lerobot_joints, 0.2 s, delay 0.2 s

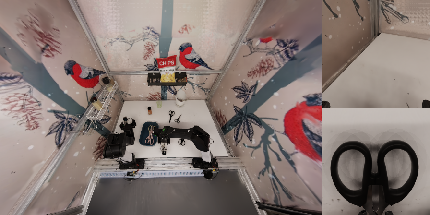R joints 66 116 82 -54 1 -115, 163 39 30, 1 3 -100, 2 100 4, 16. L joints 7 88 13 63 -19 -4, 354 396 117, 88 43 -20, 43 -90 -3, 86. Camera -120 59 894, 64 0 -77, -1 -100 -1
{"right_j1.pos": 65.7, "right_j2.pos": 115.5, "right_j3.pos": 81.5, "right_j4.pos": -54.0, "right_j5.pos": 0.6, "right_j6.pos": -114.8, "right_grip.pos": 18, "left_j1.pos": 6.9, "left_j2.pos": 87.8, "left_j3.pos": 13.3, "left_j4.pos": 62.7, "left_j5.pos": -18.8, "left_j6.pos": -3.5, "left_grip.pos": 100}

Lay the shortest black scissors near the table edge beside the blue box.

{"right_j1.pos": 65.8, "right_j2.pos": 117.3, "right_j3.pos": 80.3, "right_j4.pos": -53.9, "right_j5.pos": 0.8, "right_j6.pos": -114.9, "right_grip.pos": 0, "left_j1.pos": 6.9, "left_j2.pos": 87.8, "left_j3.pos": 13.3, "left_j4.pos": 62.7, "left_j5.pos": -18.8, "left_j6.pos": -3.5, "left_grip.pos": 100}
